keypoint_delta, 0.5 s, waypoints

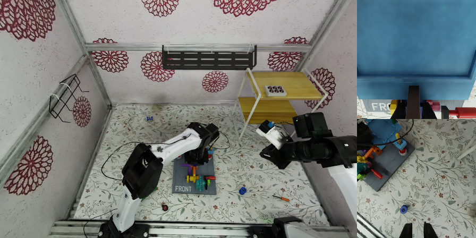R 310 547 296, -31 85 41, 79 0 61, 16. L 71 734 345, 0 100 -1, 100 0 -4, 16. Camera 833, -1 76 65, 100 1 0

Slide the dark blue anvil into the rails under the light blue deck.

R500500500504500502496500497 L499500518489499503520500502
